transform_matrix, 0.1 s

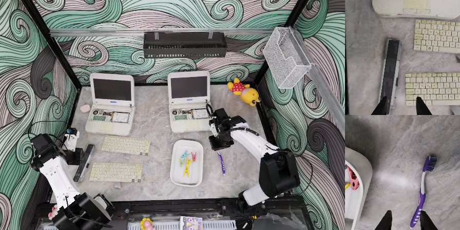R 265 -208 89, 4 6 -100, 25 -97 -5, 34. L 220 423 158, 47 -4 -88, -8 -100 0, 33. Camera -111 33 987, 53 -3 -84, -3 -100 1
right matrix: 0.968 0.249 0.040 0.265 0.246 -0.967 0.063 -0.208 0.055 -0.051 -0.997 0.089; gripper: 0.034
left matrix: 0.882 -0.077 0.465 0.220 -0.067 -0.997 -0.039 0.423 0.467 0.003 -0.884 0.158; gripper: 0.033

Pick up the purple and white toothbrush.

right matrix: 0.959 0.283 0.000 0.262 0.283 -0.959 0.034 -0.222 0.010 -0.033 -0.999 0.071
left matrix: 0.882 -0.078 0.465 0.220 -0.067 -0.997 -0.039 0.423 0.467 0.003 -0.884 0.158; gripper: 0.034
